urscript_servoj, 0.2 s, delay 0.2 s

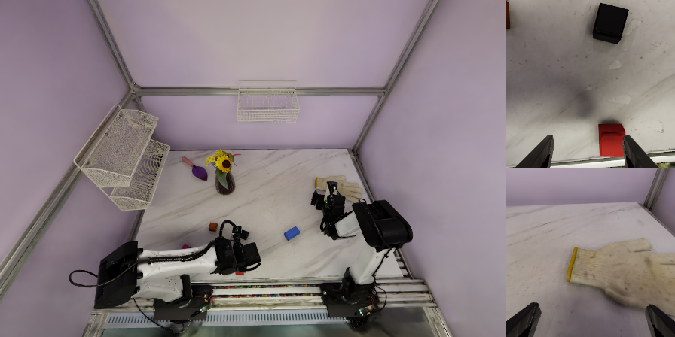R joints 6 104 23 60 17 4, 403 -303 59, 92 -19 -35, -19 -98 5, 93. L joints -73 72 41 -54 -19 -62, 113 121 68, 35 0 -94, -15 -99 -5, 60. Camera -127 59 890, 64 -2 -77, -2 -100 1
servoj([0.1012, 1.8119, 0.4087, 1.0443, 0.2998, 0.0622]) # right
rq_move(0) # right
servoj([-1.2755, 1.2525, 0.7240, -0.9352, -0.3389, -1.0868]) # left
rq_move(92) # left

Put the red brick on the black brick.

servoj([-1.3120, 1.3567, 0.8060, -1.0000, -0.1228, -1.1910]) # left
